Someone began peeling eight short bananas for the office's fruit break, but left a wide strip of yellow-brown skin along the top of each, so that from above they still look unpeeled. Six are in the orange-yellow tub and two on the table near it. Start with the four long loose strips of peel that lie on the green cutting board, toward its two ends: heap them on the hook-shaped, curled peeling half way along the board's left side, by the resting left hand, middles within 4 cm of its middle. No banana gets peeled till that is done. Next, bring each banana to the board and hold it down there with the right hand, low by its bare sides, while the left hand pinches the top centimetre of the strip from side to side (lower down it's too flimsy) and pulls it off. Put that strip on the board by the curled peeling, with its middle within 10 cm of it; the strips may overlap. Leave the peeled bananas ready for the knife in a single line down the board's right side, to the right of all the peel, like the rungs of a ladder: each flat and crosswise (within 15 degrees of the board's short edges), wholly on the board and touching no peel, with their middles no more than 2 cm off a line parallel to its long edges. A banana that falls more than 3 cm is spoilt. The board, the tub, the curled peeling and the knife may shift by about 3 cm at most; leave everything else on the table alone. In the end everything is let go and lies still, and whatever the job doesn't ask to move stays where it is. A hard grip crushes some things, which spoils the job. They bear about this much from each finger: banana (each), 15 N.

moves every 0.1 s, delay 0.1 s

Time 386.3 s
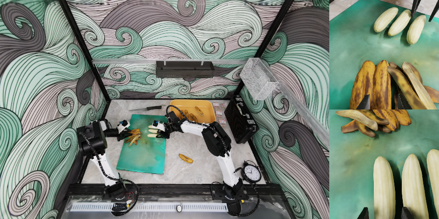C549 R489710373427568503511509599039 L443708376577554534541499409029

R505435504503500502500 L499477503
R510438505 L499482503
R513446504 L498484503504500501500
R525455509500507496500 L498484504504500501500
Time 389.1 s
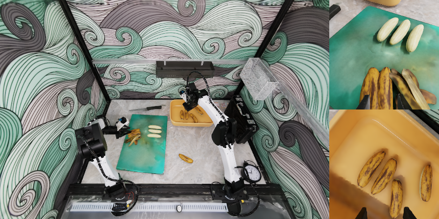C549 R547689417493590543583481552039 L443702377576554535541501409029

R528523504494506493500
R525525503494505493500
R519524499495503494500
R516522499496502494500
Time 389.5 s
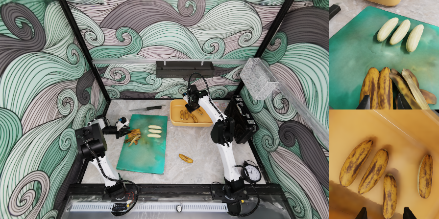C549 R554697419498593537585482550039 L443702377576554535541501409029

R515522499496502495500
R512518500497501495500
R511518500498501495500
R512516500498501495500
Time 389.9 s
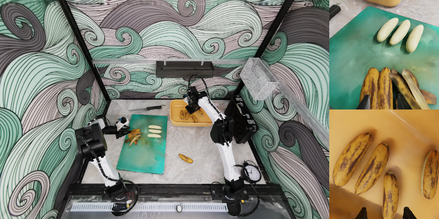C549 R554701418499594533584483551039 L443702377576554535541501409029

R512516500498502496500
R512514502498502496500
R512515501498502496500
R512516501498501496500
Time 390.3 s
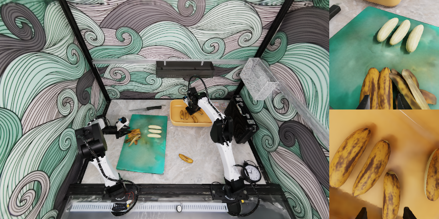C549 R555705417500595531585483551039 L443702377576554535541501409029

R511512501499501496500
R510509501499501496500
R509508500499501496500
R509507500499501496500
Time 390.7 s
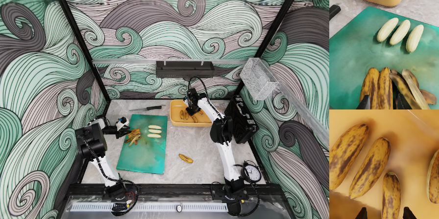C549 R556706418501595530584483551039 L443702377576554535541501409029

R509505500500501497500
R509503500500501497500
R509503500500501497500
R508501501500501497500
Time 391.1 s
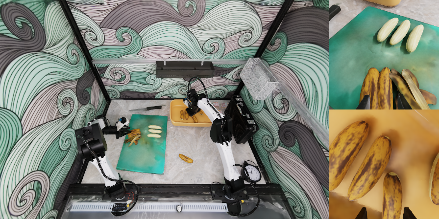C549 R557708417501596529584483551039 L443702377576554535541501409029

R506500501501501497500
R503500500
hold
R500498500
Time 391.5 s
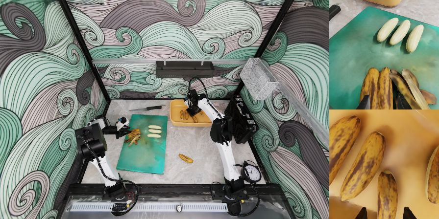C549 R559709417504596529584481550039 L443702377576554535541501409029

R499496501
R498496501
R499496500
R499496500
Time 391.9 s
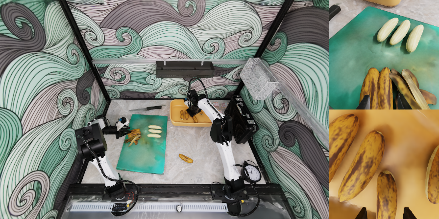C549 R559709417505595529584480550039 L443702377576554535541501409029

R500496500
R500496500
R500496500
R500496500
R499495500
R499495500
R499495500
R500496500
R500496500
hold
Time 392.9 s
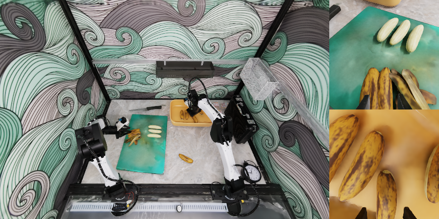C549 R559708418504595530584480550039 L443702377576554535541501409029

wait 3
R501504500499501500500
R502507501
R503508501
R503511500499502500500
R503514500
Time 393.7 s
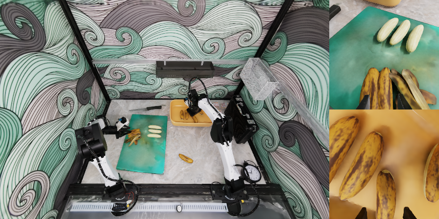C549 R559708418504595530584480550039 L443702377576554535541501409029

R504513501
R504510503
R504510503
R504510502
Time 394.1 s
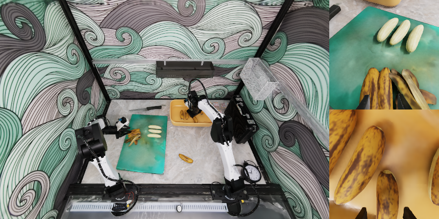C549 R560712417505596529584480550039 L443702377576554535541501409029

R503509502
R503506504
R502505504502502501500
R503506503
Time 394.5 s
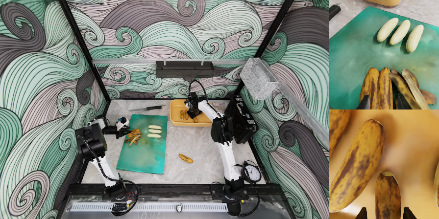C549 R560715417505596528585481550039 L443702377576554535541501409029

R503507502
R502505503
R503505503
R503505503
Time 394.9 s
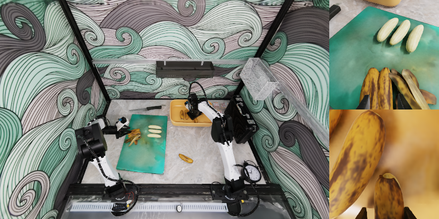C549 R561718417505596528585481549039 L443702377576554535541501409029

R503506502
R502503502
R501501503
R501501502
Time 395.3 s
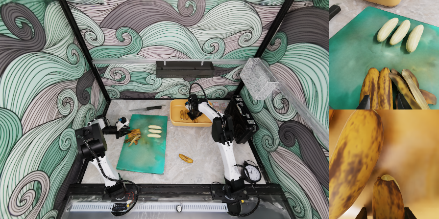C549 R562719417505596529585480549039 L443702377576554535541501409029

hold
hold
hold
R501501501500501501495
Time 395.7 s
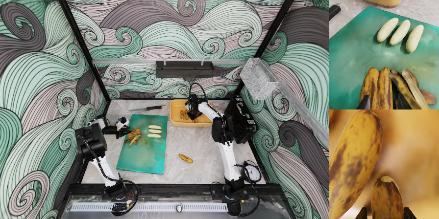C549 R562719417505595530585480549039 L443702377576554535541501409029

R501501500500500501495
R500501500500500501495
R499500500500500500495
R498500500500500500495
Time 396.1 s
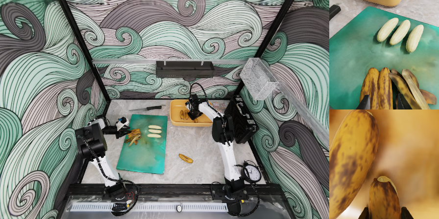C549 R562719417505595530585480548032 L443702377576554535541501409029

R499500500500500500495
R499500500500500500495
R499500500500500500495
hold
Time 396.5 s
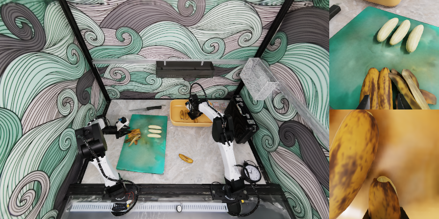C549 R562719417505595530585480548026 L443702377576554535541501409029

hold
hold
hold
hold
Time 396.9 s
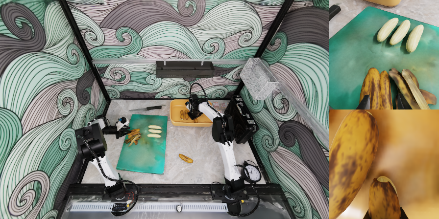C549 R562719417505595530586481548025 L443702377576554535541501409029

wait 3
R497491500
R495482501
R492468502501500501500
R490461502503500501500
R487460498503500501500
